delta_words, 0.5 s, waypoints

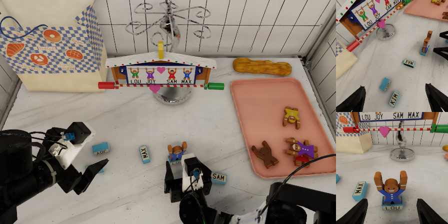R 43 631 255, -23 18 96, 97 5 22, 73. L -173 509 239, 49 54 68, 70 23 -68, 87. Camera 714, 1 83 56, 100 -1 0

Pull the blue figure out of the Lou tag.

R down 7 near 2 tipaway 1 ccw 1 tipright 3 close 1 L right 0 tipaway 0 close 1
